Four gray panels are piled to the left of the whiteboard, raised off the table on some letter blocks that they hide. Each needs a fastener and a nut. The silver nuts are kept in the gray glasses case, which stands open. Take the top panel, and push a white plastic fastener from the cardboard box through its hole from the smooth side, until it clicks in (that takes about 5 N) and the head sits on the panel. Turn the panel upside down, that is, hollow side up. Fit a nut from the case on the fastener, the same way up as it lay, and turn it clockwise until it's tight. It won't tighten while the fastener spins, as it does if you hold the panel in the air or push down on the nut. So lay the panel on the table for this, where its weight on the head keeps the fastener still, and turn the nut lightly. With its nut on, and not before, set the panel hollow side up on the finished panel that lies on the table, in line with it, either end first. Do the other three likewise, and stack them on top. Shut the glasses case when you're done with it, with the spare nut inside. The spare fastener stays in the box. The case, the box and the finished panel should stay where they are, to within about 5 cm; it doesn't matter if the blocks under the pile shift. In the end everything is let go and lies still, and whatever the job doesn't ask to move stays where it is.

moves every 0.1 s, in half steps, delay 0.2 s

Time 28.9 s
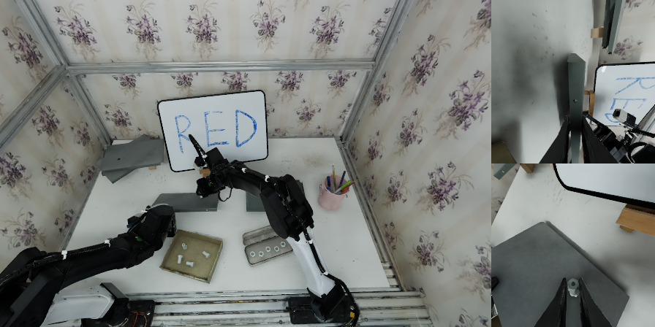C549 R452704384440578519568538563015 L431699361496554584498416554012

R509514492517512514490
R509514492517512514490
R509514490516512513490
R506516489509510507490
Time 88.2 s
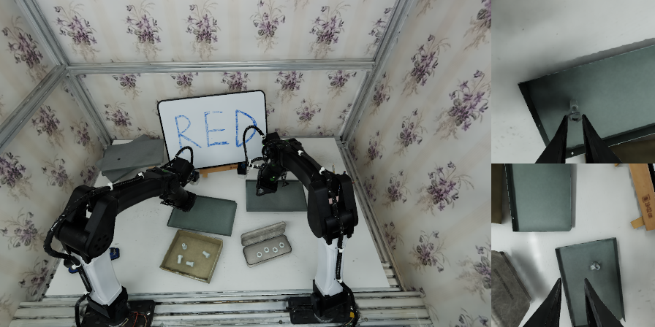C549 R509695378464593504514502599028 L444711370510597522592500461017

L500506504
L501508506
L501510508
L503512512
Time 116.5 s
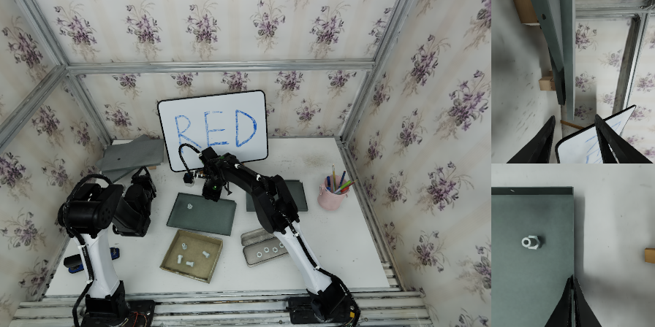C549 R458716384461592505514500599002 L399694401479507597499400507050

R506504499
R506504499
R506504499
R506504499
R504504500
R504502500
hold
R503502501
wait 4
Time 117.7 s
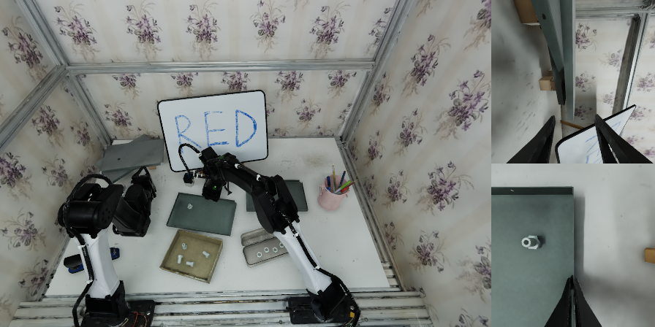C549 R458716384461592505514500599002 L399694401479507597499400507050

R508478494497500497499
R513452486492500492499
R510436487493500494499
R499422492
R496418500501502506499
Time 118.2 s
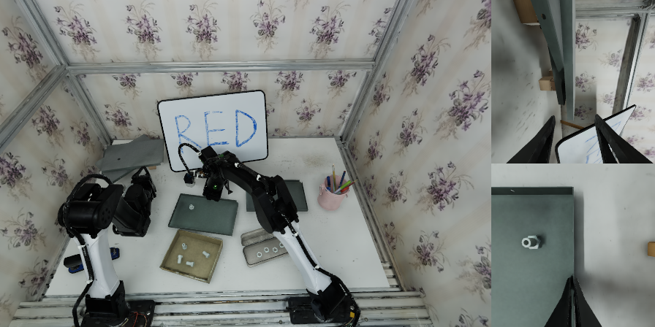C549 R461714383466594503515502599002 L399694401479507597499400507050

R497422503503504507499
R512432503502520504499
R524432505503534501499
R533428501501546502499
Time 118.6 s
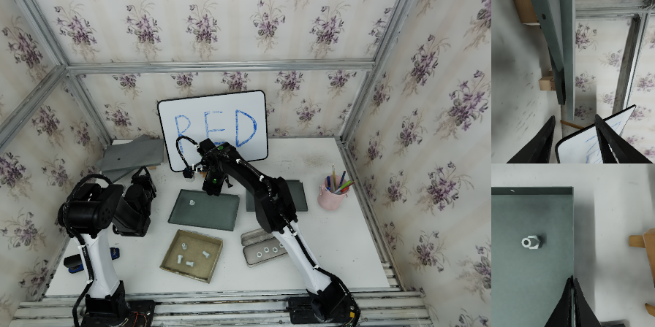C549 R462706383470595503516502599002 L399694401479507597499400507050

R540416496501552502499
R540402492504554505499
R537396491508556508499
R535402485508558508499
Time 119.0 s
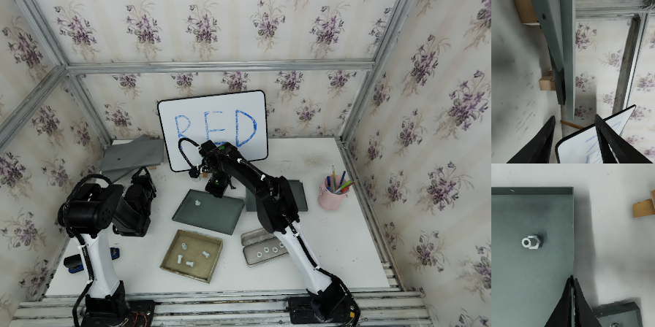C549 R469706381481598504535503594002 L399694401479507597499400507050

R532412482506558508499
R529422481506558508499
R528428479506558508499
R528430479508560509499
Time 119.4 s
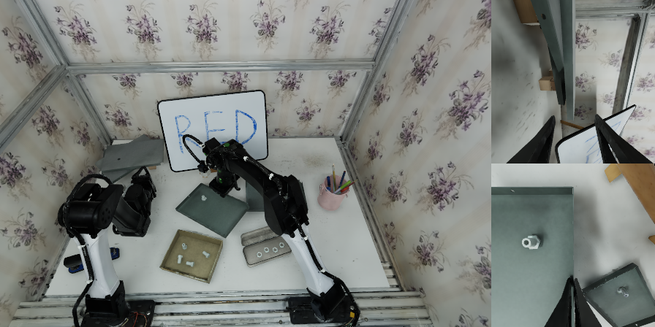C549 R477700378488599508559501581002 L399694401479507597499400507050

R526428480509560511499
R524430481512560512499
R523432482512560512499
R523436482514558512499
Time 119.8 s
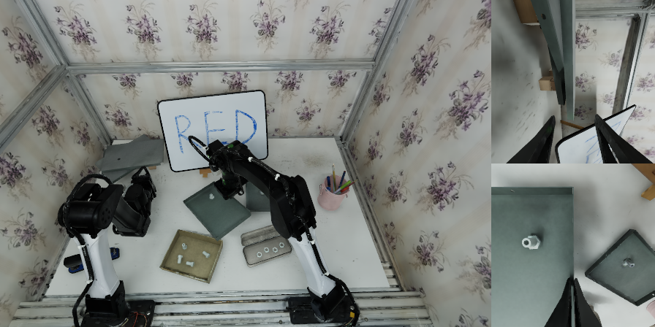C549 R484697374496600509579498562002 L399694401479507597499400507050

R520438481514558512499
R522442480514558512499
R520442481514558513499
R522444480514558513499
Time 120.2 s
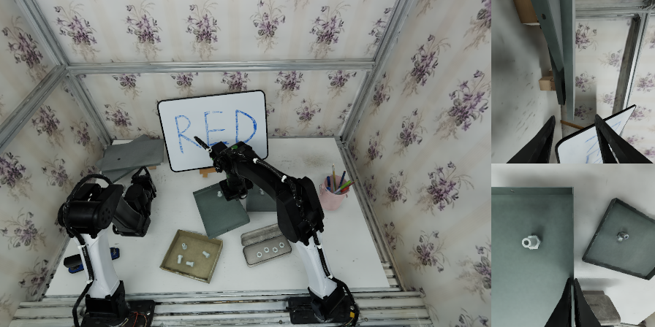C549 R490694370502599510593494537002 L399694401479507597499400507050

R523446482515558511499
R524448481515560511499
R526452480517560510499
R528454479517560510499
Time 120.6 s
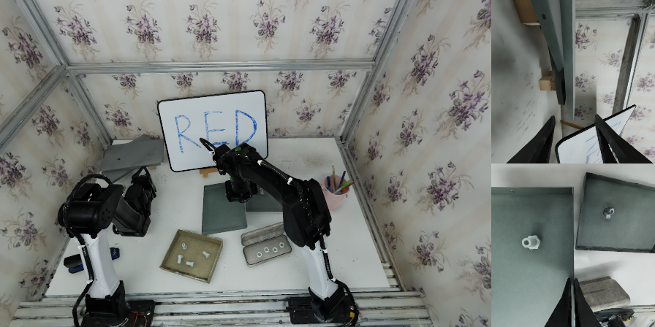C549 R496692366508599510599491511002 L399694401479507597499400507050

R527454482519558509499
R527456486519558509499
R528460490519558509499
R531466496521560508499
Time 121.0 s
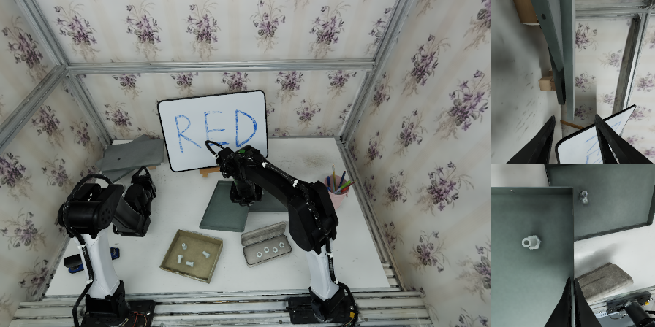C549 R501691362513599509598488483002 L399694401479507597499400507050

R532468499521560508499
R535472507523560508499
R539474514523560508499
R541476519525560507499
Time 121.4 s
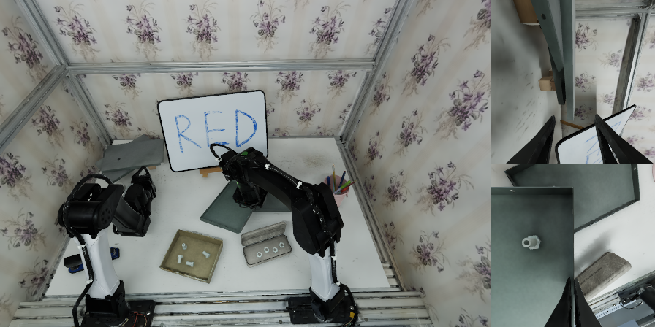C549 R506691360518598507590487458002 L399694401479507597499400507050

R540478522524560505499
R539482525524560505499
R538484527526560504499
R539490529525558502499
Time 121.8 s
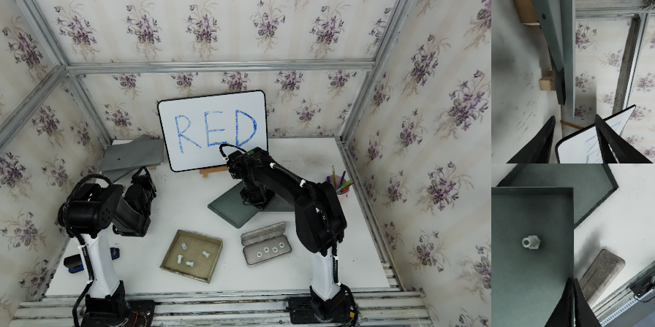C549 R512693361522597505574487434002 L399694401479507597499400507050

R540494533524558501499
R539498535522558501499
R540506537522558499499
R541514539519558498499
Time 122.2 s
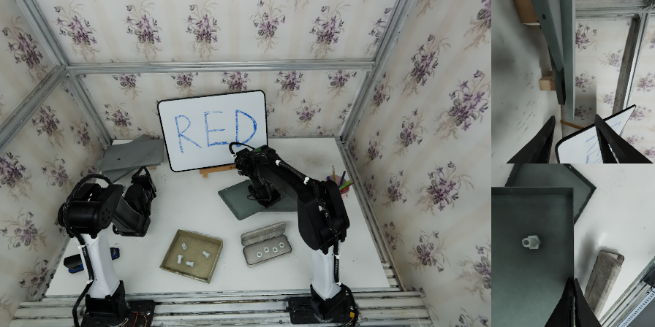C549 R518694363524597503553489416002 L399694401479507597499400507050

R539518540518558497499
R534520544521554498499
R527518547523548499499
R520512546526540500499
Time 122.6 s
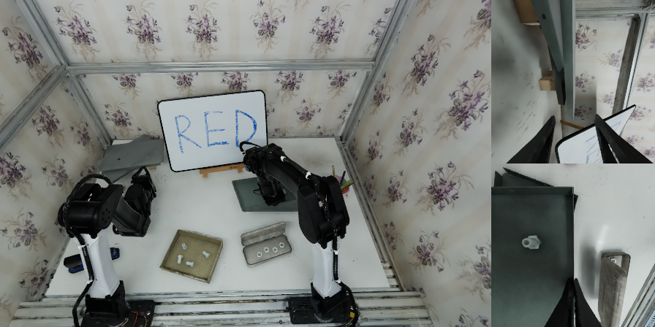C549 R525698366527596497527490404002 L399694401479507597499400507050

R514510538524528501499
R510508528519518498499
R508510518514512498499
R508512514512508497499
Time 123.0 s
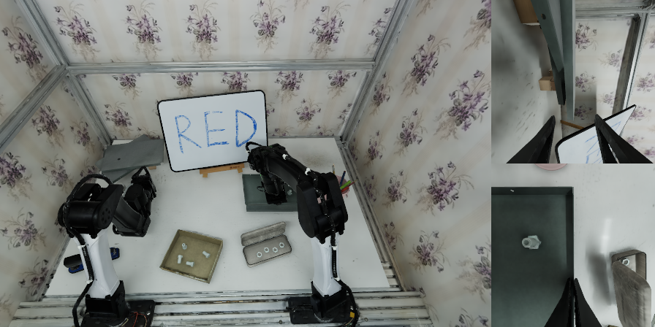C549 R528702370526596496509494401002 L399694401479507597499400507050

R512514512512508497499
R512512512512506497499
R511512515512506497499
R509504516512506497499
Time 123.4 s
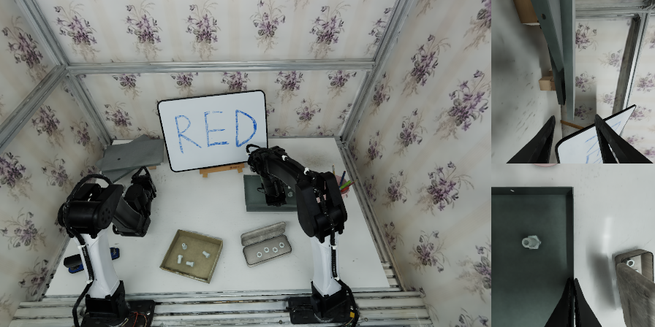C549 R528704369527596496506494400002 L399694401479507597499400507050

R507500517512504497499
R509496516512504497499
R509494516512504497499
R508494514512504497499
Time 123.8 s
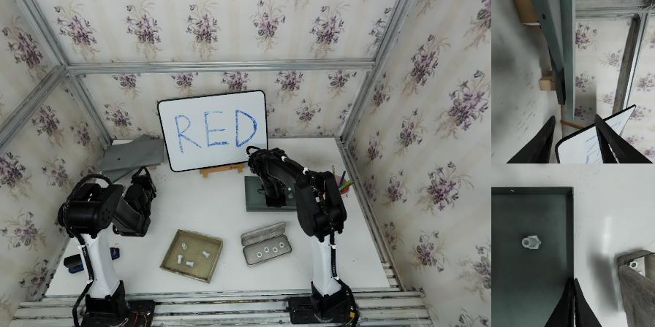C549 R529706369527596495505494400002 L399694401479507597499400507050

R508494514512504497499
R507494512510502498499
R505490511508502499499
R504488509506500499499
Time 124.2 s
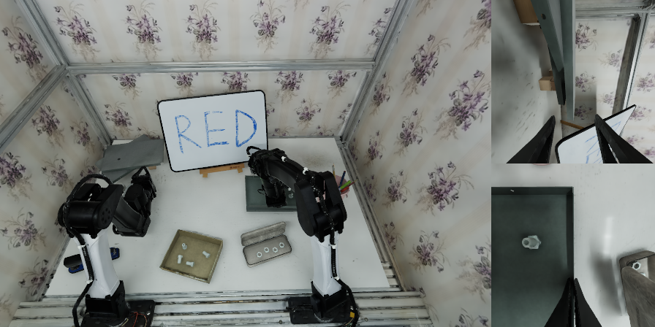C549 R529707370528596497504495400002 L399694401479507597499400507050

R501488506
R499490503
R498490501
R498490501
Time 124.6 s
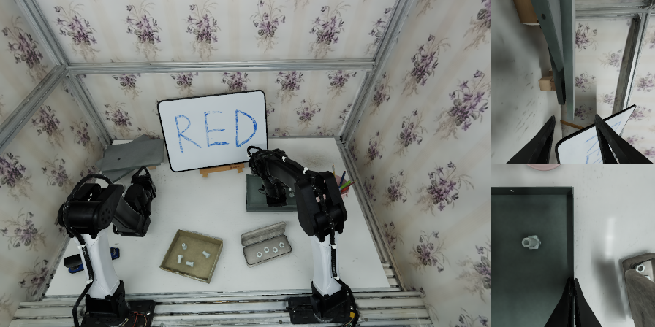C549 R530707371529596498503497400002 L399694401479507597499400507050

R498490501
R498494501
hold
hold
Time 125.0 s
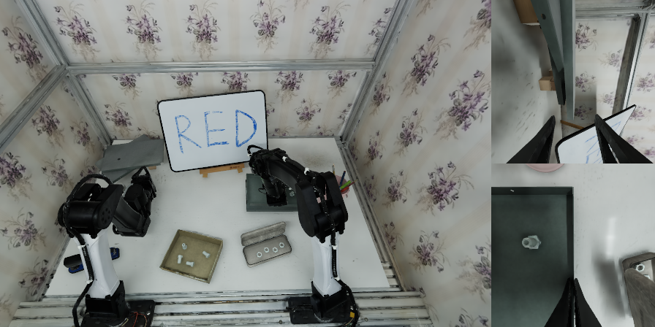C549 R530706371528596499503498400002 L399694401479507597499400507050

hold
R498512501
R500522500
R499524498
R499528498
R497526499
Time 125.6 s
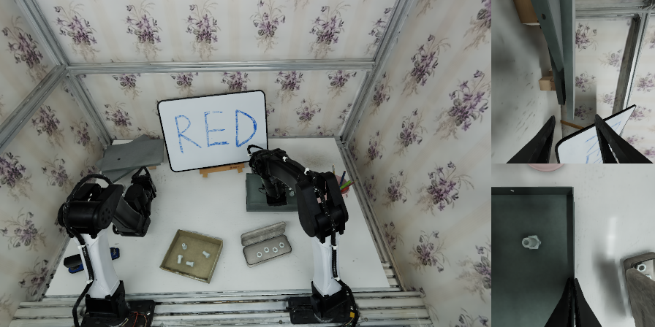C549 R530706371528596500503499400002 L399694401479507597499400507050

R498528501
R500530500
R499532498
R499534498
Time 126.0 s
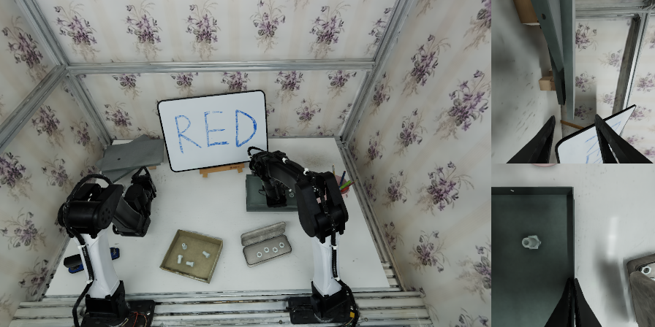C549 R530708371528596501503500400002 L399694401479507597499400507050

R499532498
R501528497
R501526497
R500526496
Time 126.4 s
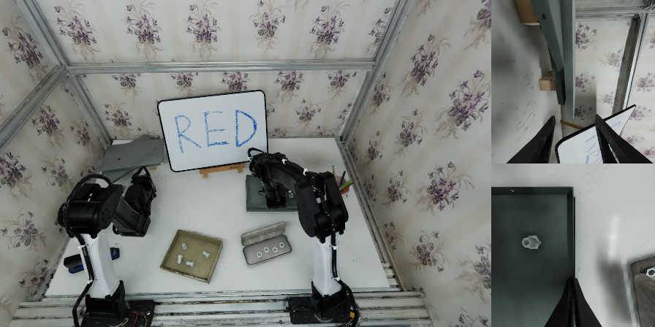C549 R530710372528596502503501400002 L399694401479507597499400507050

R500524496
R502524495495500498499
R502524495495500498499
R501520493495500498499
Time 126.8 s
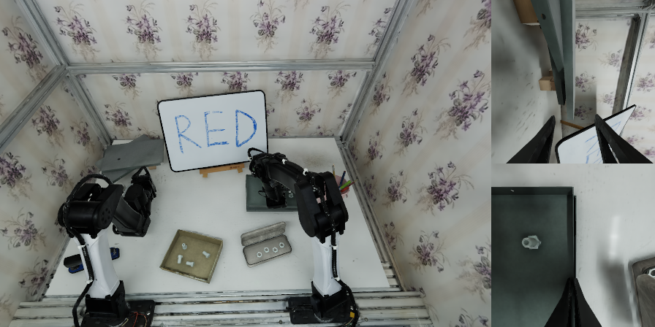C549 R530710372527596502503501400002 L399694401479507597499400507050

R499516494
R498514494
R495512493
R493510494495500504499
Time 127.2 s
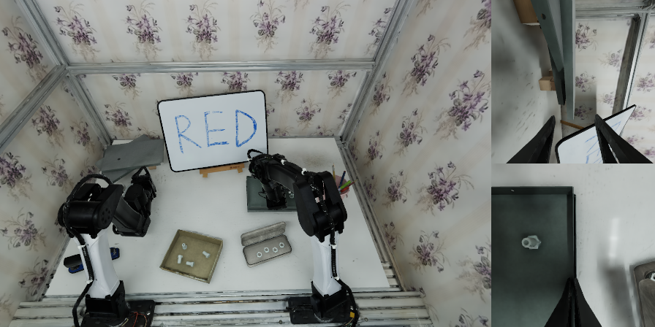C549 R531711372530595502504501400002 L399694401479507597499400507050

R493510494495500504499
R493510494495500504499
R497502497495500504527 L497510519
R501496497495500504527 L494518537497502499500
R504482494494500502518 L491522550
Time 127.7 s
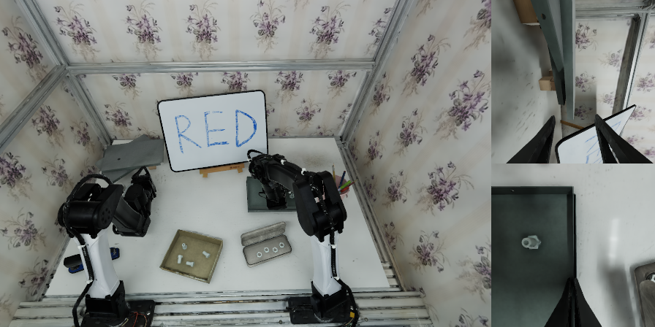C549 R531712372530595501504500400006 L399694401479507597499400507050

R509466492495500498500 L491530550493502499500
R510442487494498496500 L492532543491502499500
R509420481491498495500 L494528542493502499500
R485412480491488499500 L497526528493502499500
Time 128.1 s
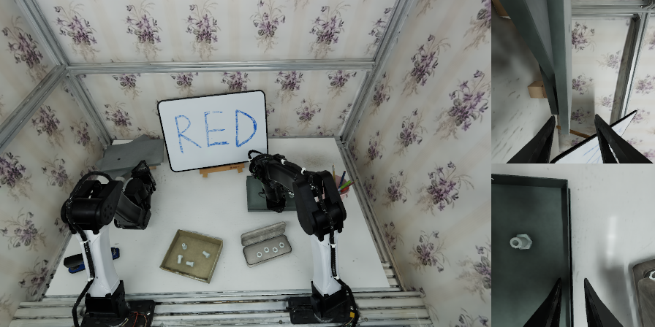C549 R530712371528596499503498400028 L397693408479504598499400504050

R461408480494478502500 L500528515491502499500
R458418479497476503500 L502530506491502499500
R444430472495470504500 L502528504491502499500
R436436468495466504500 L502526504494500501500
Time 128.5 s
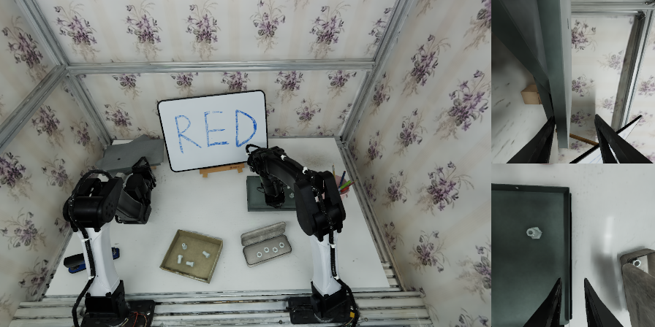C549 R527705371527596497507495400028 L396693413479504598499400504050

R441440473498466505500 L502524504494500501500
R435446471498464505500 L502522504
R434454467496462506500 L501514502
R442456472496466506500 L500506500
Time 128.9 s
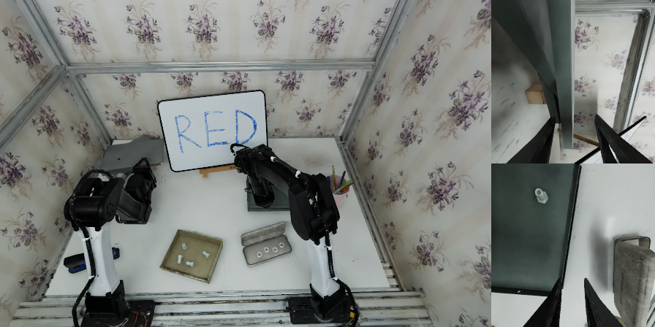C549 R515700368523597500523494403028 L396695413479506598499400506050

R436462468496462506500
R435470465495460504500
R445476467494464502500
R439478465494464502500
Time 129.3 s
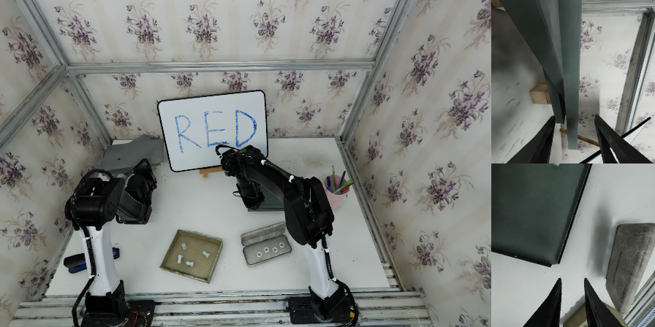C549 R504696364518598502540495408028 L396696413479507598499400507050

R437478464495462504500
R445478469497466503500
R439478463496462506500
R436480462496460506500
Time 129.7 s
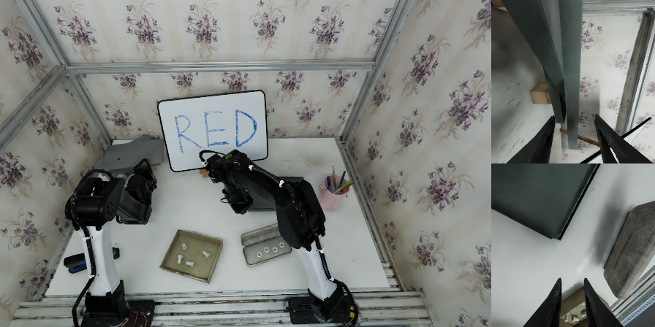C549 R493696359514599503556495417028 L396697413479507597499400507050

R445480467498466505500
R440482462498462505500
R435482460497460508500
R443480468499464507500
